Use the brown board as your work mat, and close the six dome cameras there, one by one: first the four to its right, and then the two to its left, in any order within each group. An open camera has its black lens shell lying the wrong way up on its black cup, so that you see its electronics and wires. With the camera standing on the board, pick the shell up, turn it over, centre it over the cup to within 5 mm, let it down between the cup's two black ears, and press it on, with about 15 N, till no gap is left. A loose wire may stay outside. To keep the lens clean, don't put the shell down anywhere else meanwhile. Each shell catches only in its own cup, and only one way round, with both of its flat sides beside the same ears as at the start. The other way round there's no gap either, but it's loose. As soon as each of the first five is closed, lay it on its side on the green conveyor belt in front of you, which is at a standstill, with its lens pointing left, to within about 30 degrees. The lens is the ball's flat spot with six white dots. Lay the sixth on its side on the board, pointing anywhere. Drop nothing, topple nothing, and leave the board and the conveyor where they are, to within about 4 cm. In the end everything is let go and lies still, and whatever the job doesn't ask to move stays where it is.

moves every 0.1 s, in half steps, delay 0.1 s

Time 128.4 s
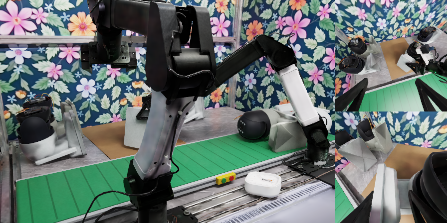C516 R478574489419550529543519588069 L456528452481558579597499524096

R498490500
R498490502
R500490502
R500490502
R498492500
R498492500
R500492500
R500492502
R500492502
R500494500
R498496500
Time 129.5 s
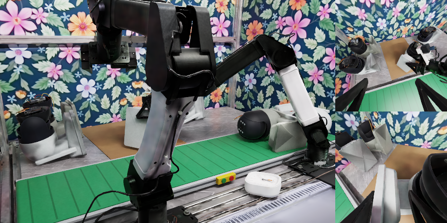C516 R478574489418550529543519588069 L456528452481558579597499524096

hold
hold
hold
hold
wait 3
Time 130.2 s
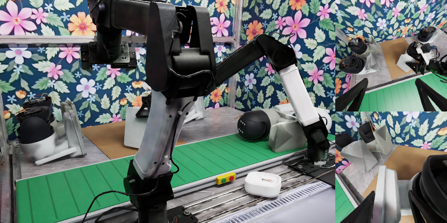C516 R477573489418549529543519588069 L456528452481558579597499524096

hold
R525490491 L515512530492512501500
R548476483 L530524557484524500500
R575466476 L552536598474538501500
R590468471 L568542618469546505500
R603476473503496486500 L575546625467548507500
